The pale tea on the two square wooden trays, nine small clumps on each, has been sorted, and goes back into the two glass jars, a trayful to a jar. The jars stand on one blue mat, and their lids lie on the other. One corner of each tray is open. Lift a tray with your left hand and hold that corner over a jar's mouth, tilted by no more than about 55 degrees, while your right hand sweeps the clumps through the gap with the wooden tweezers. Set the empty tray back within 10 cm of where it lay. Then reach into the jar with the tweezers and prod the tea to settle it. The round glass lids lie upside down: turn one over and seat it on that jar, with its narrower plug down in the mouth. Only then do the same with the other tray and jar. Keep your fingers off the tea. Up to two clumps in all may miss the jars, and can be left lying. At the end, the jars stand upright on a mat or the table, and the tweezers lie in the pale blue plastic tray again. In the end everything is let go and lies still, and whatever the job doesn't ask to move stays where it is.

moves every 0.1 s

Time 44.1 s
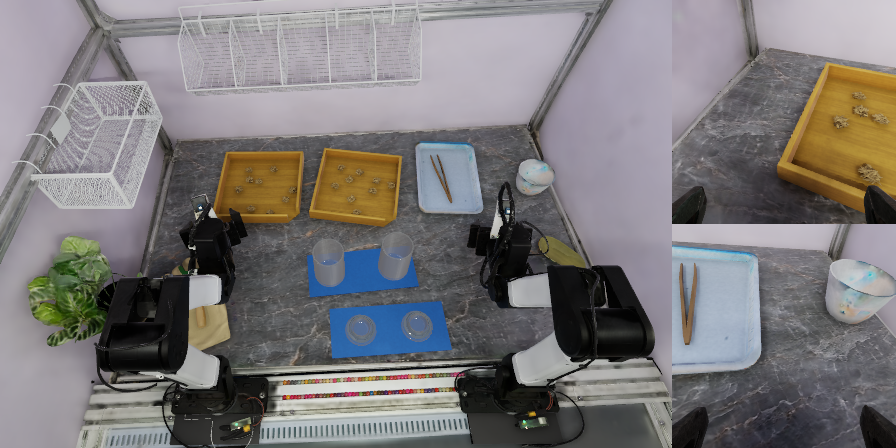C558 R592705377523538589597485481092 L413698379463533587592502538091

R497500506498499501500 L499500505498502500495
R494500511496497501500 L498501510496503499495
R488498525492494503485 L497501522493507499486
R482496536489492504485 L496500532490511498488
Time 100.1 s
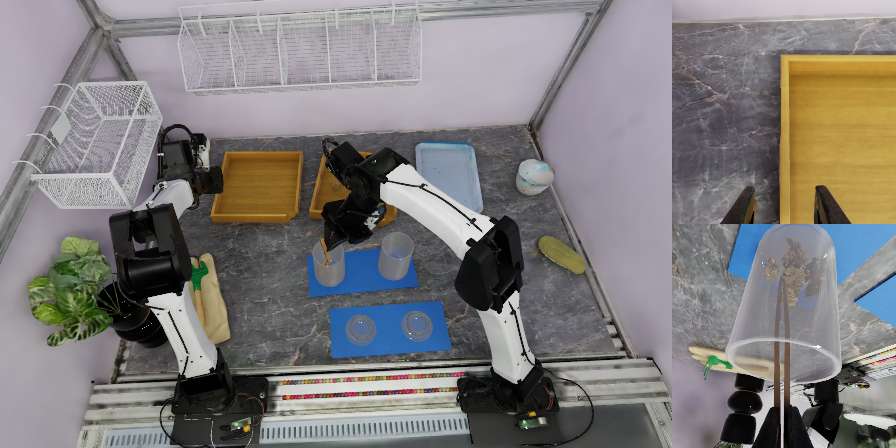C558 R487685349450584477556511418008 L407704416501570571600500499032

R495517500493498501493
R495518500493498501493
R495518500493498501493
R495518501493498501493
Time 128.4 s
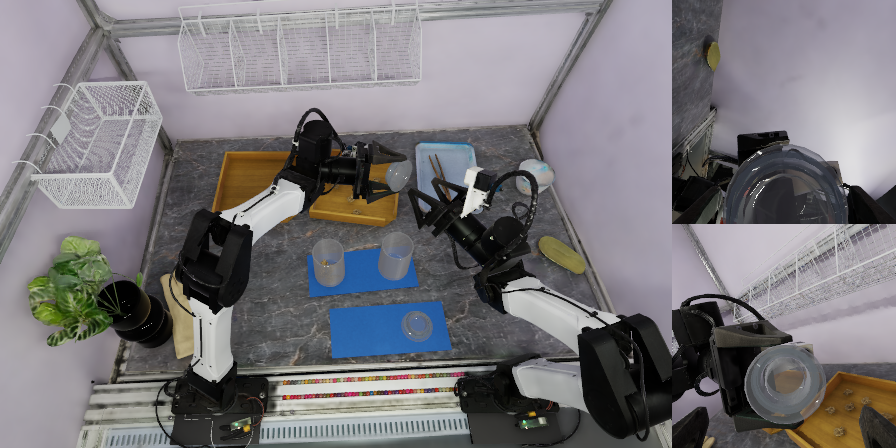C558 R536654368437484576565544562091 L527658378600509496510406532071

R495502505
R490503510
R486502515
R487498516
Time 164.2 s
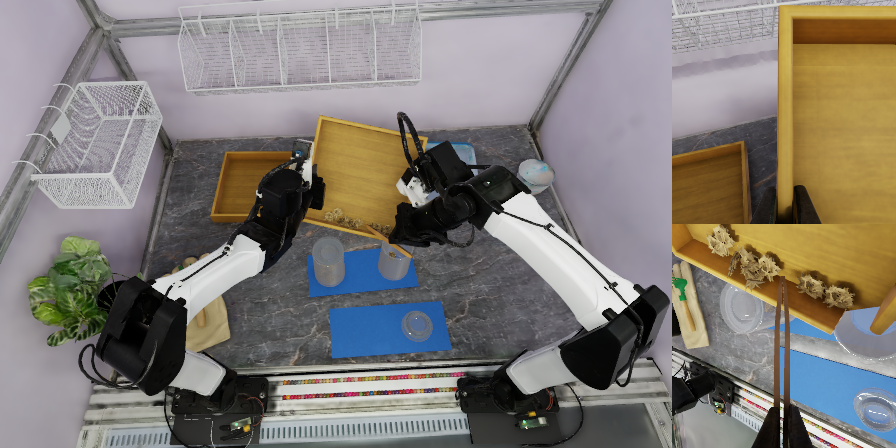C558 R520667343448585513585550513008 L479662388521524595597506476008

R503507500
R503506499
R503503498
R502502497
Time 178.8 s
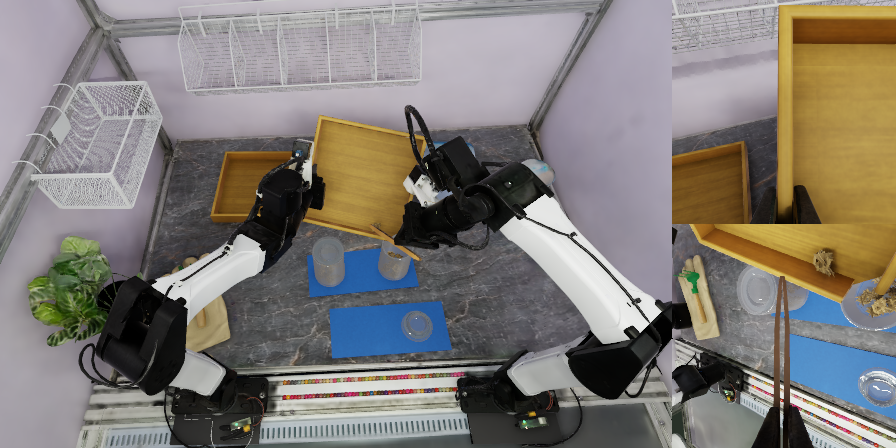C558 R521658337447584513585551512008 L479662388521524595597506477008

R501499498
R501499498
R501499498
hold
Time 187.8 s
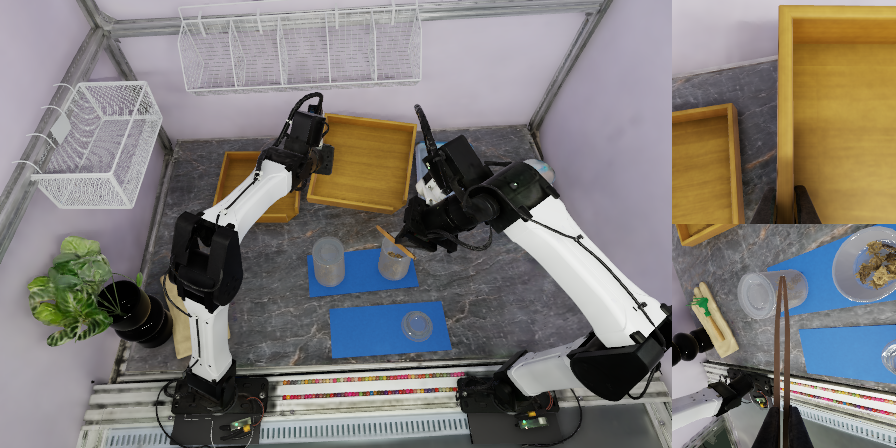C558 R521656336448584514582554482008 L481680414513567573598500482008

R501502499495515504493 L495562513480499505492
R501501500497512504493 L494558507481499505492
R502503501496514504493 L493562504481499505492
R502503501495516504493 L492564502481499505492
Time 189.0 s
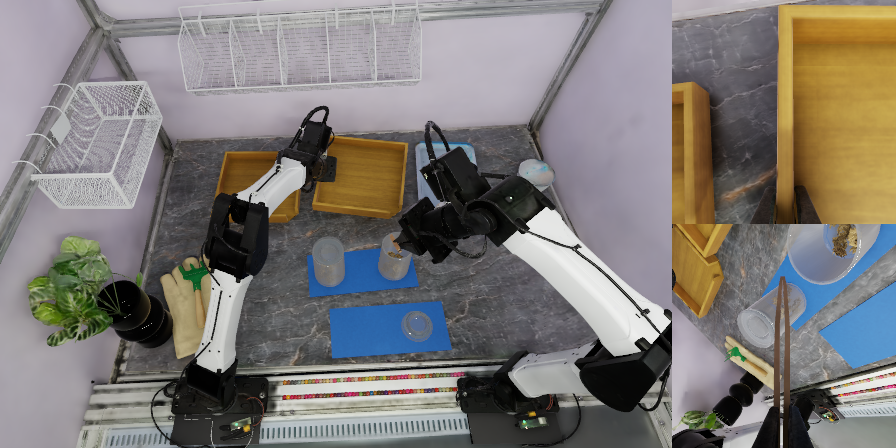C558 R522660338450584522553550432008 L481708424510578562599499484008

R507506508491524506493 L493545489491501504492
R507504507493520505493 L493541488491501504492
R507503507495516504493 L492539487490501504492
R506501505498511503493 L492538487490501504526
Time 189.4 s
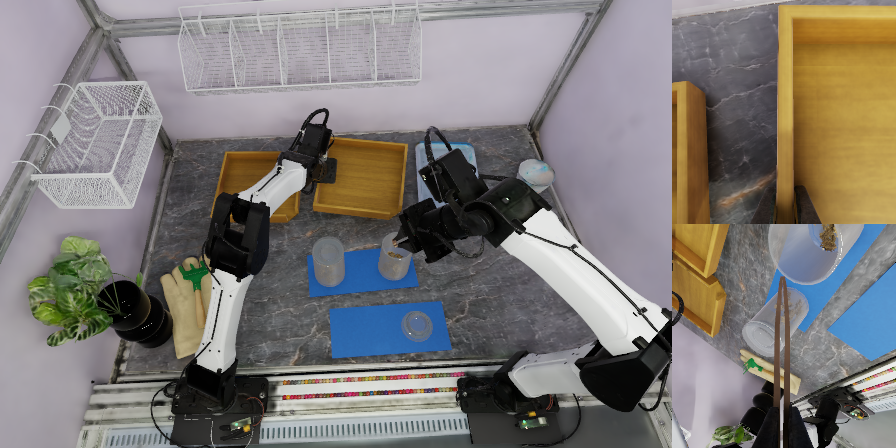C558 R522661339450584523540546421008 L481709425511577563599499484008

R506502504499507501493 L492538487490501504526
R506502502500505500493 L491539486489501505519
R506502502501504500493 L489541483488500506500
R506502502501503500493 L489538483489500506500
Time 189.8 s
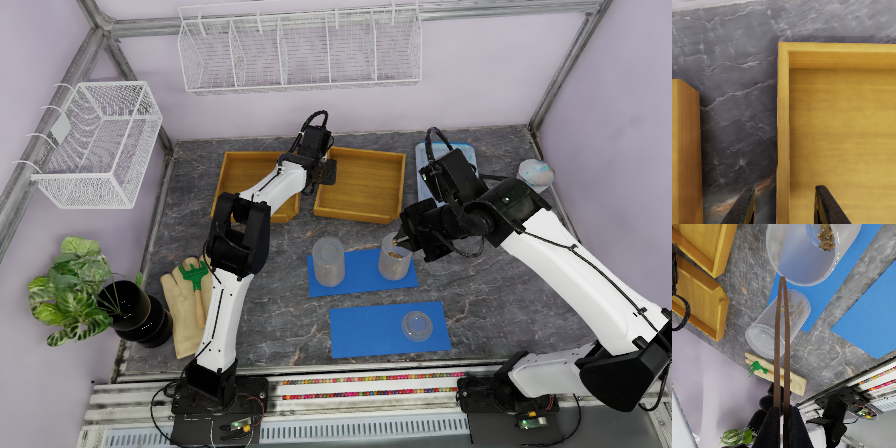C558 R522661340451584524536545418008 L481713425511578561599498484032

R506502502 L491528485490500505500
R505501501 L494507489494501504500
R503499501 L497489494
R502499501 L499474496
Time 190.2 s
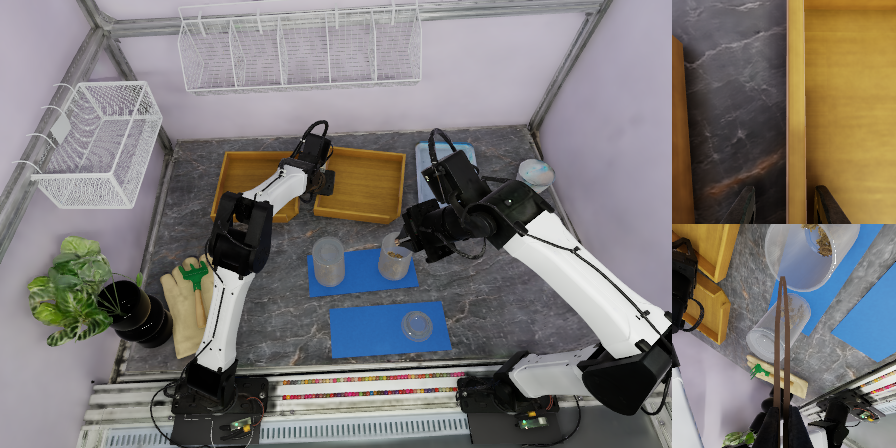C558 R523662340451583526534545418008 L479720421509583554599500485032

R501500501 L499466496
R500501500 L499460495
L500456495
L501453498505501499500
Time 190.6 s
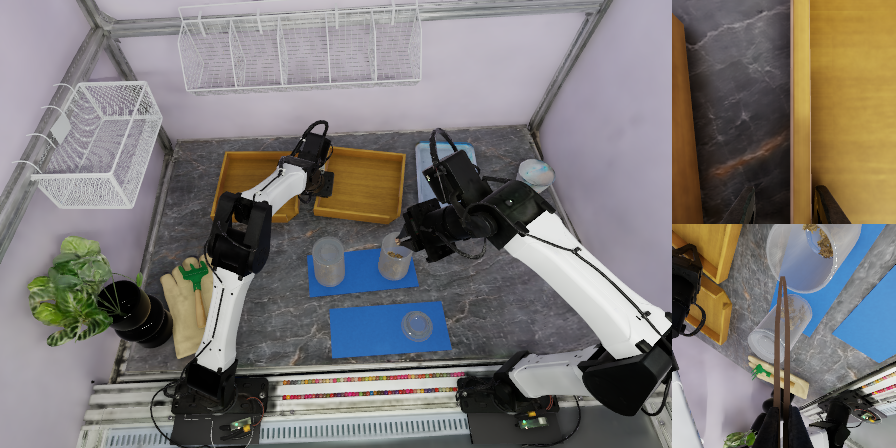C558 R523661340451583526534546418008 L478720418507586550599501484032

L503451502507501498500
L504450504508501498500
L504451504507501498500
L504452504507501498500
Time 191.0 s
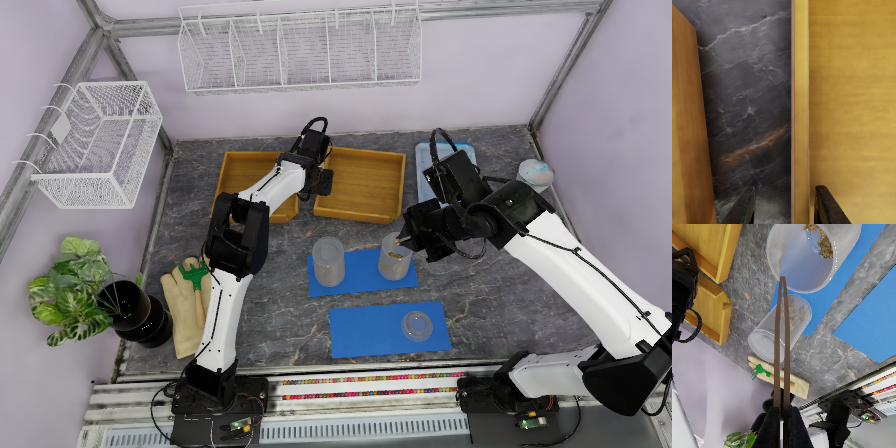C558 R523661340451583526534546418008 L478716417507586550599501484032

L504452503508501498500
L504453503508501498500
L505456504508501498500
L505460504507501498500
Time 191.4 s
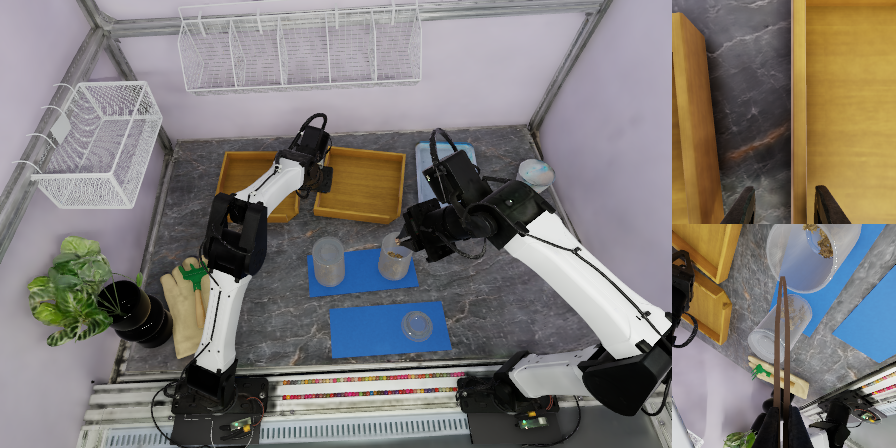C558 R523661340451583526534546418008 L478713417507586550599501484032

L505463504507501498500
L505463505507501498500
L505463505508501498500
L506463505508501498500
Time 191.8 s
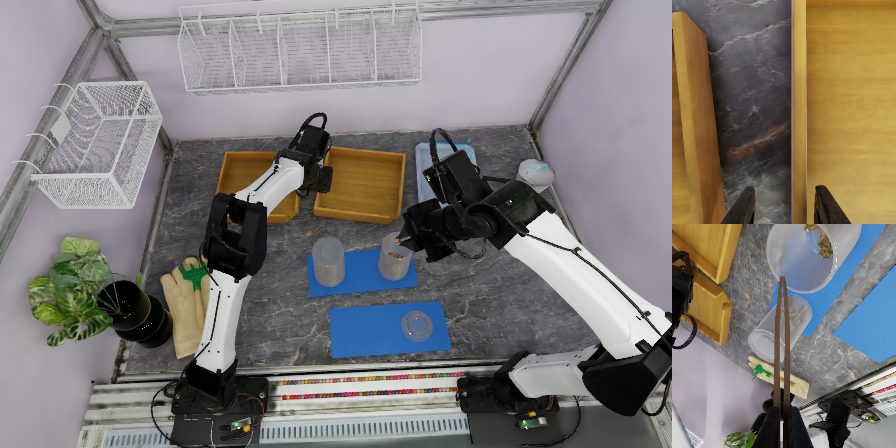C558 R523662340451583526534546418008 L478712417507586550599501484032

L505466506507501498500
L503474505506500498500
L501489503
L499503499
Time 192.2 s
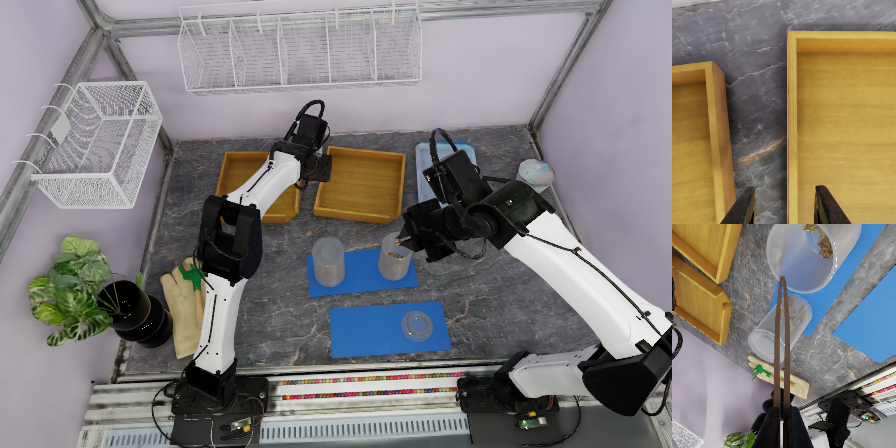C558 R523662340451583526534546418008 L478702419509582557599500484032

L499509499
L499510499
L499510499
L499509499
L499508499
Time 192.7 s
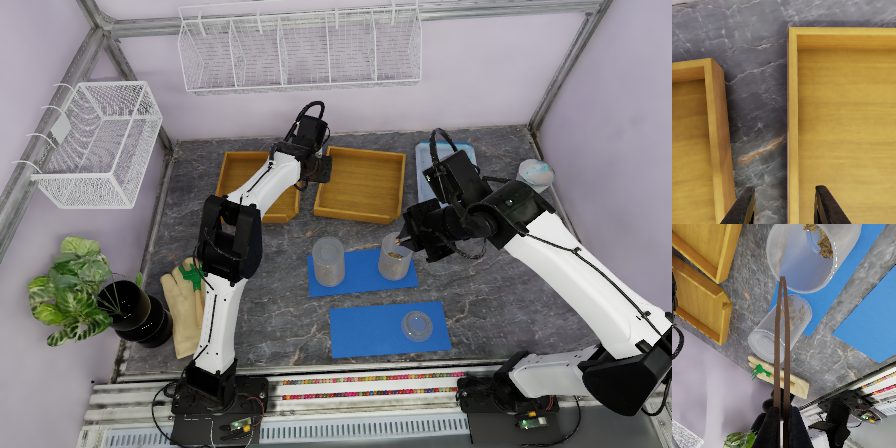C558 R523662340451583526534546418008 L478702418509582556599500484032

L500506500
L500505501
L500504500
L500504500
R501503502498500501493 L500504500
R502506504495500501493 L500504500
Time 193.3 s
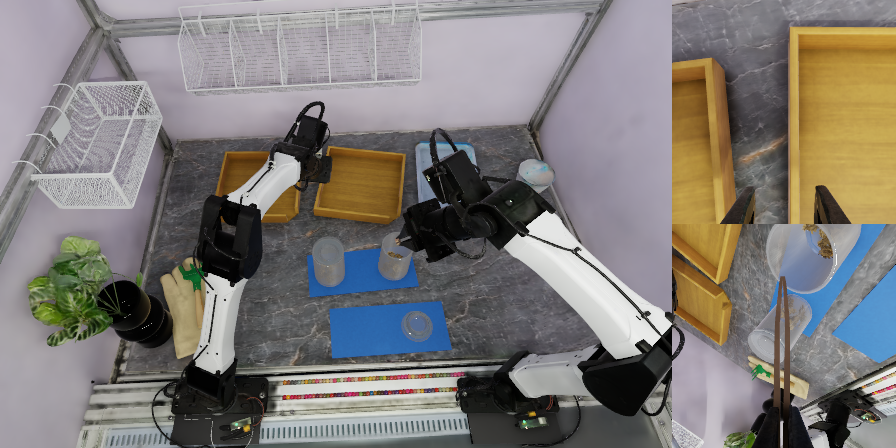C558 R524662341451583526533546417008 L478703418509582556599500485032

R503515509488500502493 L500504500
R502523512482499503493 L500504500
R502530514478497504493 L500504500
R501528513477496506493 L500504500
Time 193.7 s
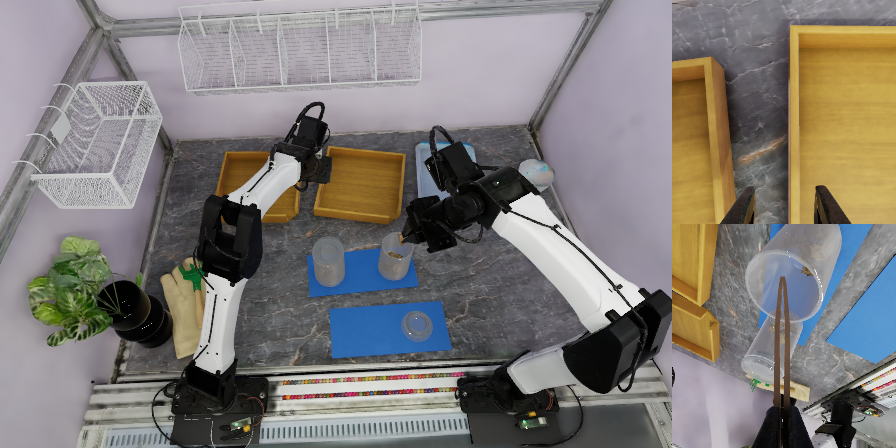C558 R527671346452587513529530409008 L478703418509582556599500485032

R501523508478495508493 L500503500
R501519504480495508493
R501517500482495508493
R500516498485495507493
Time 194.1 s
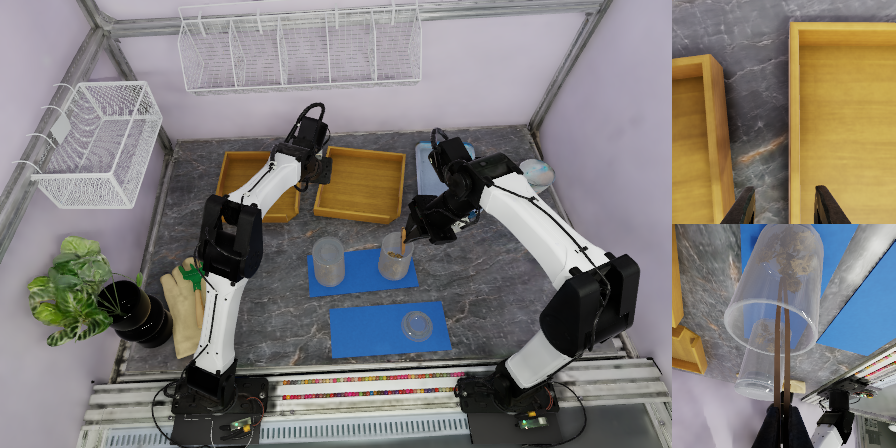C558 R529678350448585498528515405008 L478704418509583556599500485032

R499516498488495506493
R497514498491496505493
R496512497493497504493
R497512496493497503493
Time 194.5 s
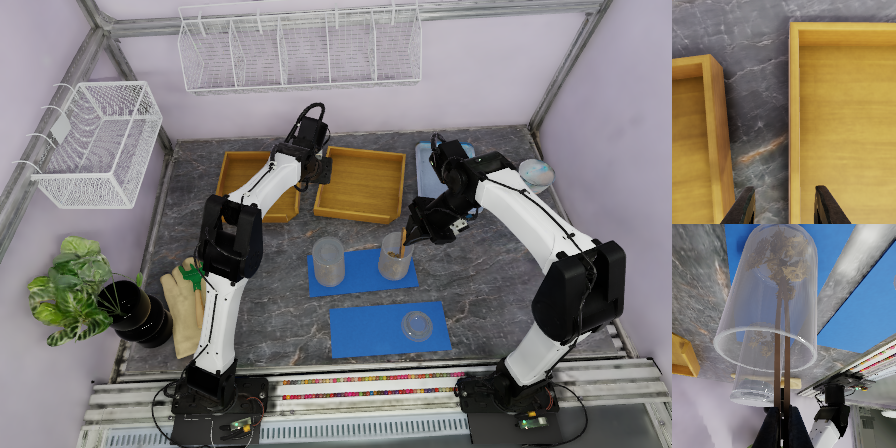C558 R529683351445583491529509405008 L478704418509583556599500485032

R497513497494498503493
R498514498494498503493
R498514498494498503493
R498511498495498502493
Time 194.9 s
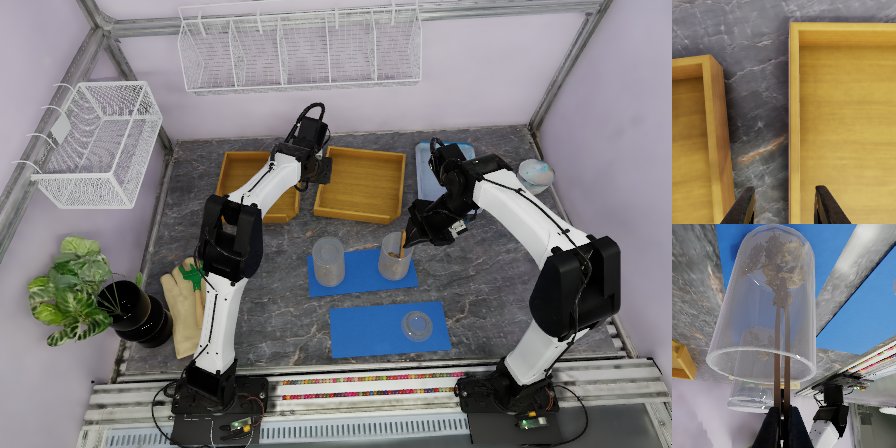C558 R529685351445583489530507405008 L478704418509583556599500485032

R497511498495498502493
R498511498495498502493
R498509498495499502493
R498507497495499502493
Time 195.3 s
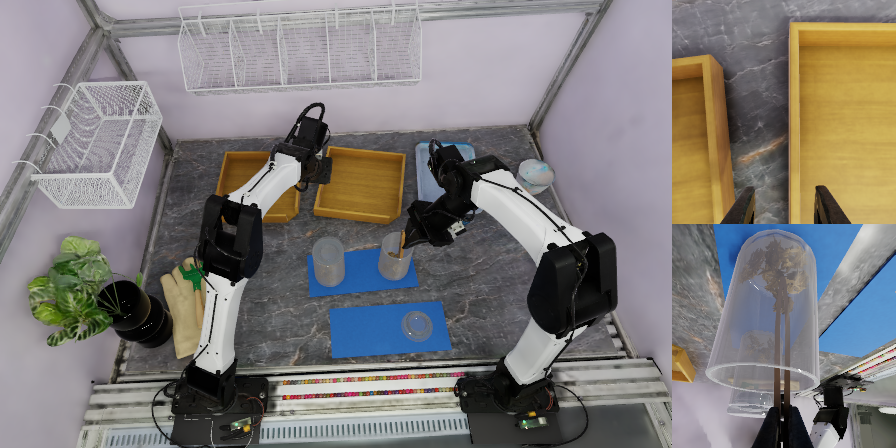C558 R529687352445582488530506405008 L478704418509583556599500485032

R498505496495499502493
R498505496495499502493
R498505496495499502493
R498505496495499502493
R498504496496499501493
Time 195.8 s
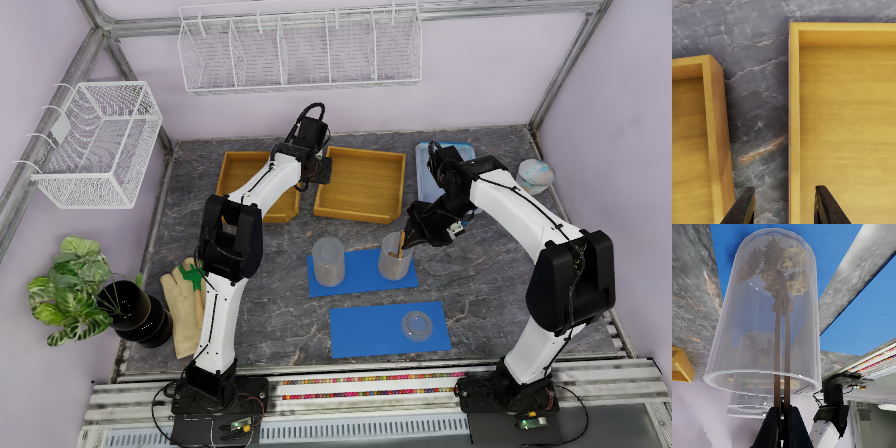C558 R529688352444581486530504405008 L478704418509583556599500485032

R499502496497499501493
R500500496
R500500497
R501501497
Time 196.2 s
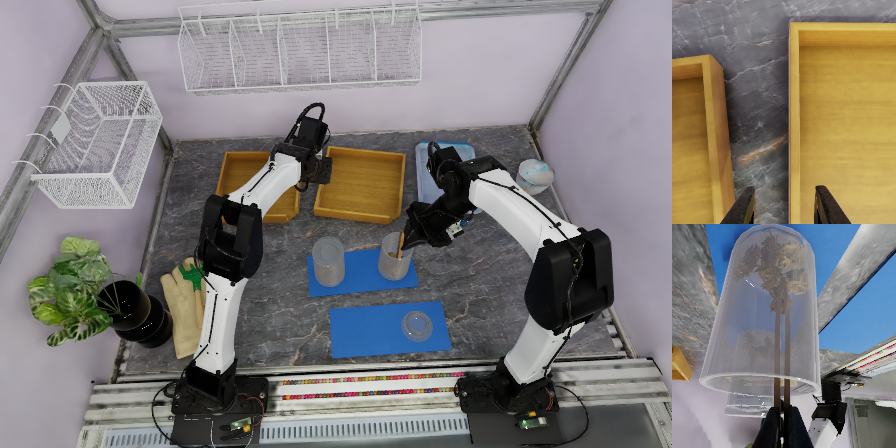C558 R529689351443581485531504405008 L478704418509583556599500485032

R501501497
R501501498
R501501498
R501501498
R501501498
R501501498
R501501498
R501501498
R500501498
hold
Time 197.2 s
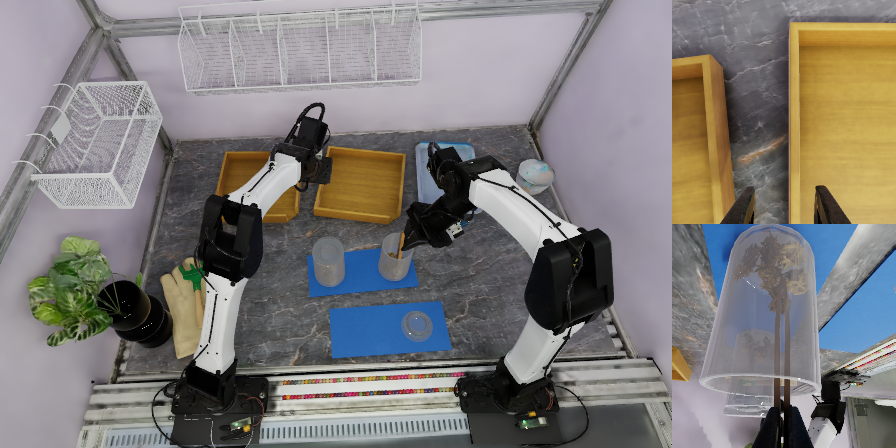C558 R529689351443581484531503405008 L478704418509583556599500485032

hold
R500496499501500499493
R499491499502500499493
R497482500505500499493
R496474501507500498493
R495475502508501498493
R494479505509500499493
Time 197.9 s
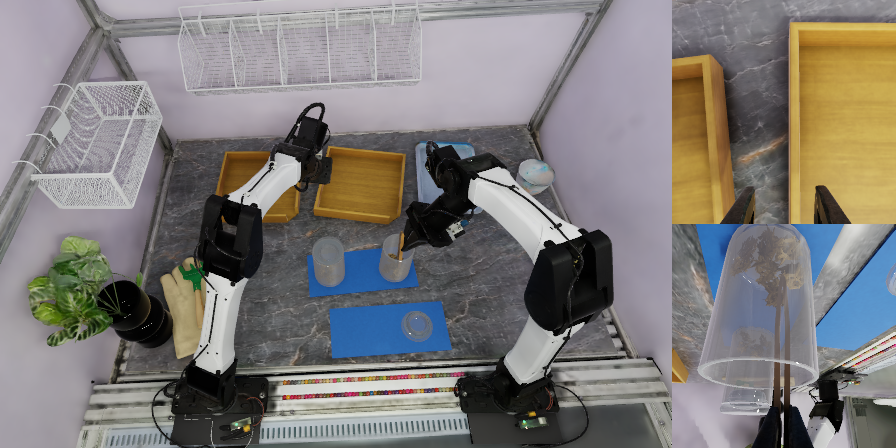C558 R528687349445582483531501405008 L478704418509583556599500485032

R495490509508501500493
R496497513508501501493
R496499514508500502493
R495503514508500502493
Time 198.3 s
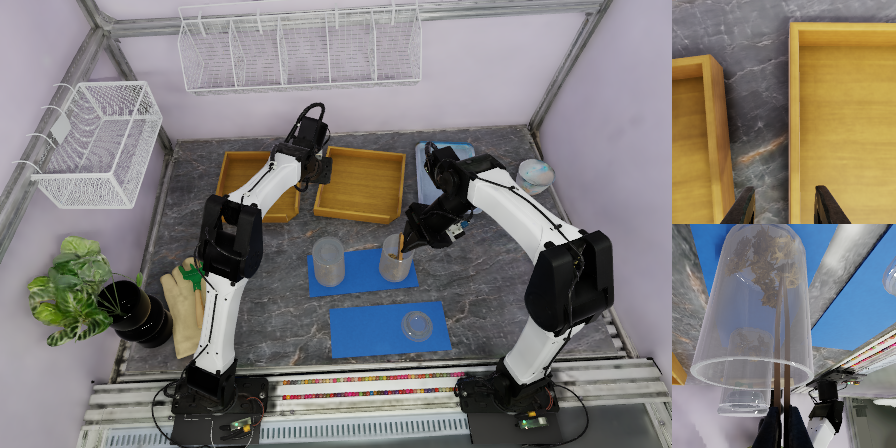C558 R528687349445582483531500405008 L478704418509583556599500485032

R495505515507500502493
R496507515507500502493
R496510514506500501493
R497510513505500501493
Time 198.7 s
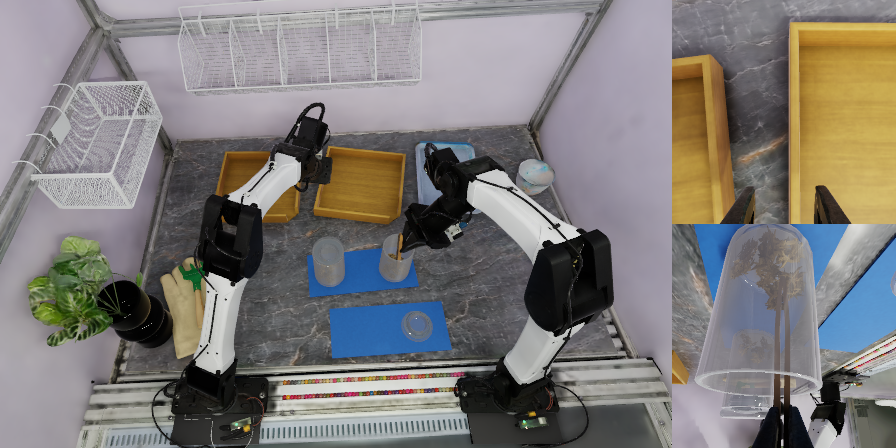C558 R528689350445581483531501405008 L478704418509583556599500485032

R497508513505500501493
R496506515506500501493
R496502515507500502493
R496500514508500502493
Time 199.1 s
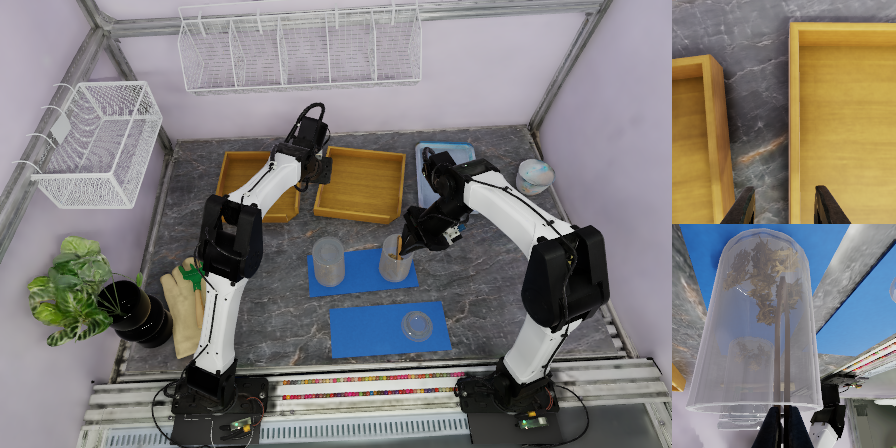C558 R528692350445581481531499405008 L478704418509583556599500485032

R496499514508500501493
R496497514508500501493
R496496514508500502493
R497496515508500502493
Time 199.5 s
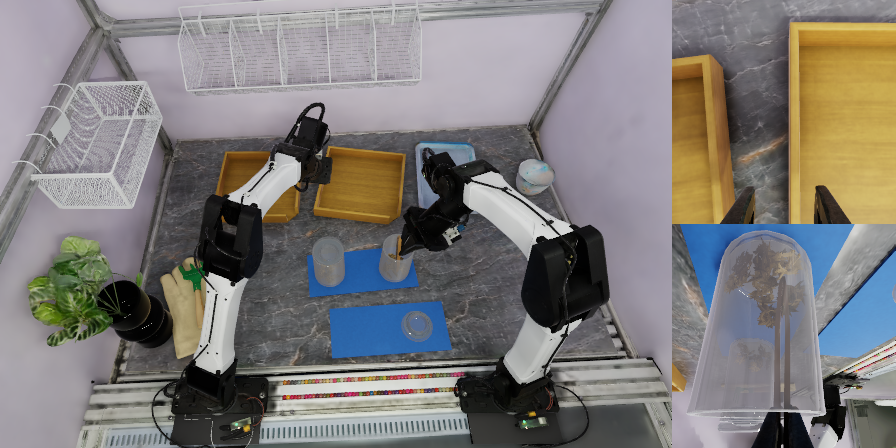C558 R528692350445581482531500405008 L478704418509583556599500485032

R497496513507500501493
R497497510506500501493
R498497507504500500493
R499497506503500500493
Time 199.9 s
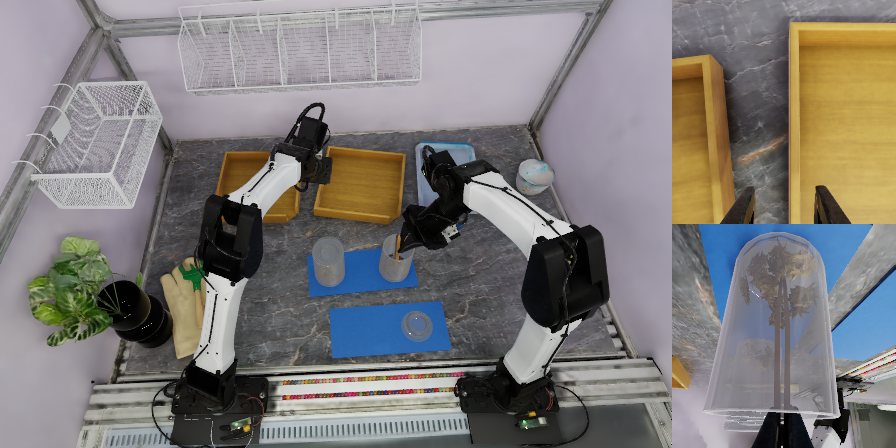C558 R527692352444582485531503405008 L478704418509583556599500485033

R499496505
R499496504
R499497503
R499498501
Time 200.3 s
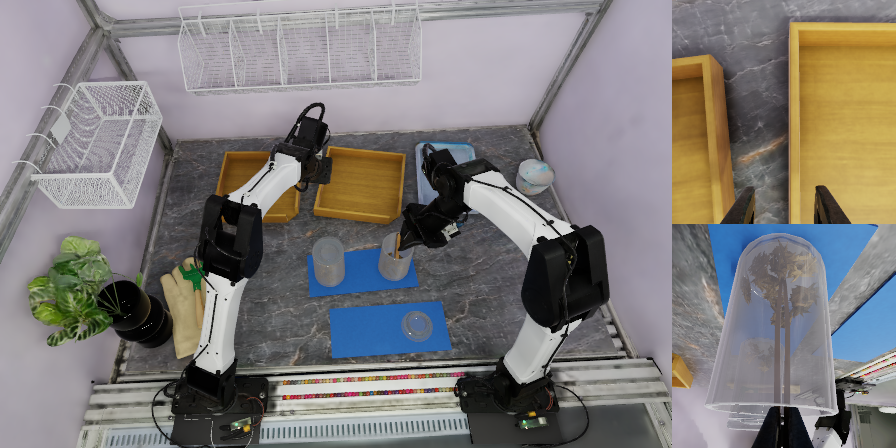C558 R527692353445582486531504405008 L478704418509583556599500485033

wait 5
R499494498502500500493
R499488496504500500493
R498474492508500499493
R497461487513500498493
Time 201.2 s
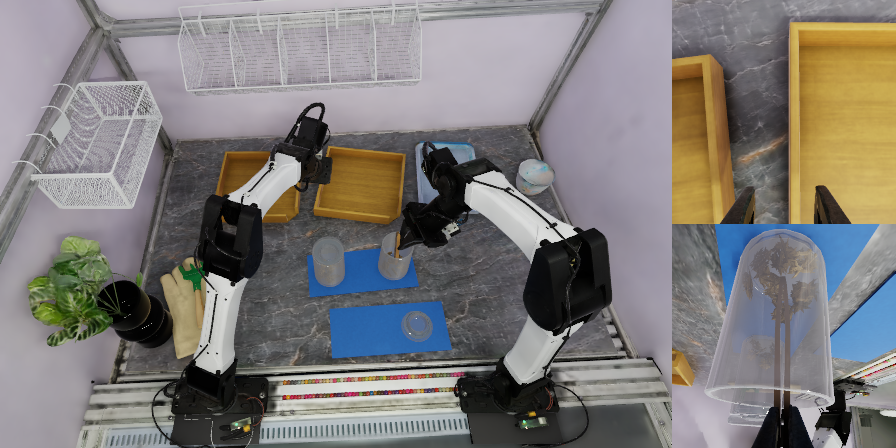C558 R527689352445583489531508405008 L478704418509583556599500485033

R498464488512500499493
R499463486512500498493
R501466484511501496493
R501474485508501496493
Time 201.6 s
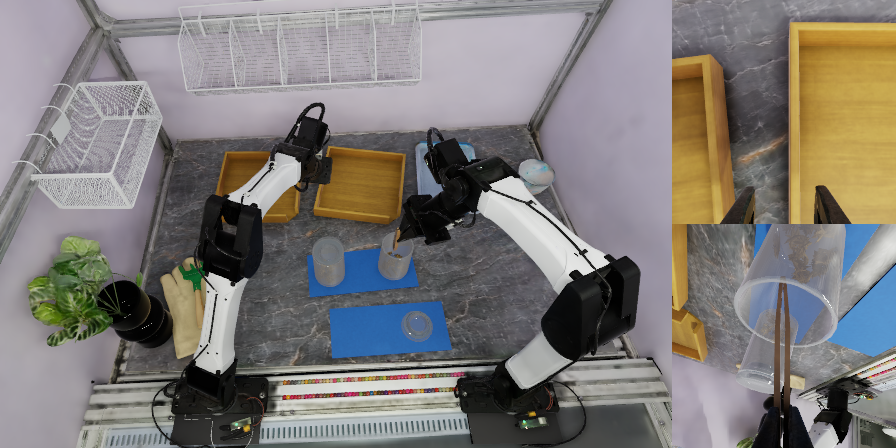C558 R525678351445583501532522408008 L478704418509583556599500485033

R502469482510502495493
R503467480513502495493
R502464477516502494493
R503461477518502494493
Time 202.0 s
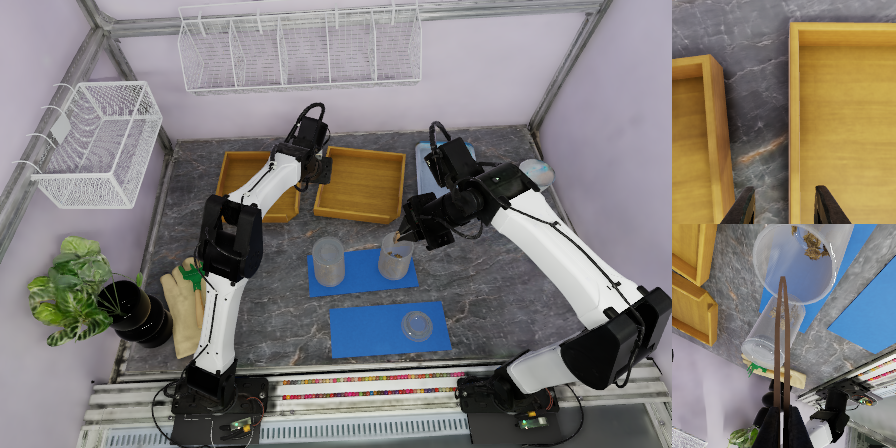C558 R523665344447583515534538414008 L478704418509583556599500485033

R506465485518502493493
R508473492518502491493
R514489507516499488493 L502497496500501500500
R518500518515496485493 L504495492500503500500
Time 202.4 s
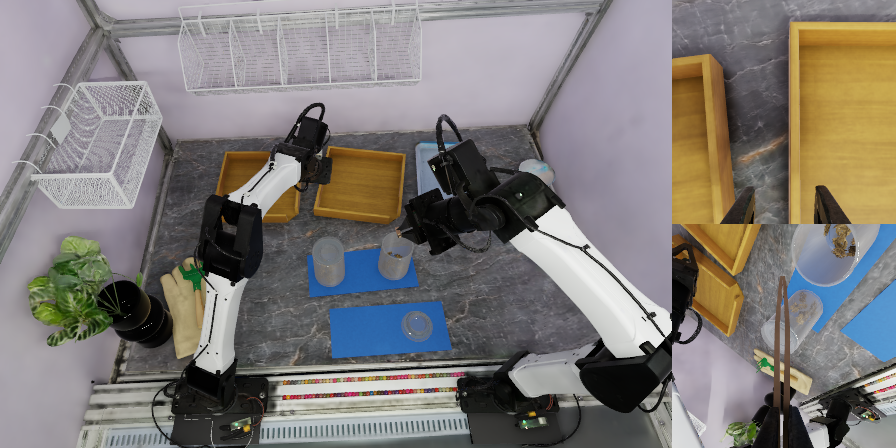C558 R524655342450581530538551423008 L478704418508583555599500485033

R523509530515492482493 L509488480500506500505
R524514537515489479493 L515477471502509499505
R523518538514488480493 L521463465504511498508
R519517535513487481493 L525451467507513496506
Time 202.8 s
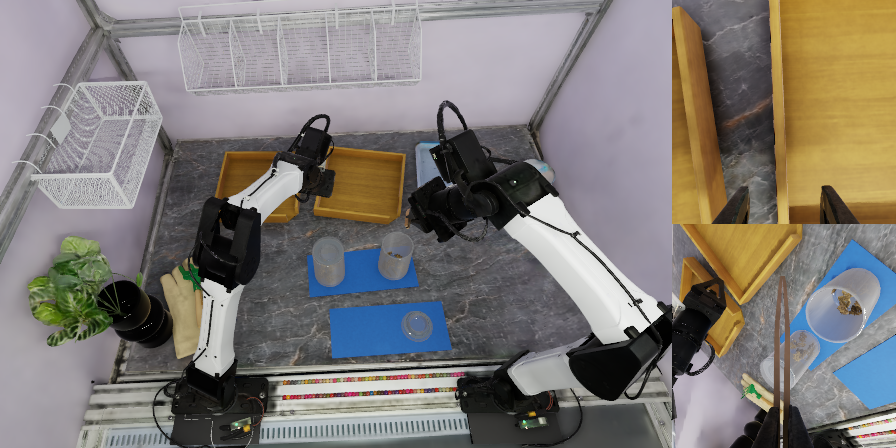C558 R530658352461584537552553434008 L481705408510585551598502478041

R517513532513487484493 L525449468507513496500
R516514529513488485493 L522456467506513496507
R516515529512488485493 L521463464504513497507
R516519527511489485493 L520467462503513497500
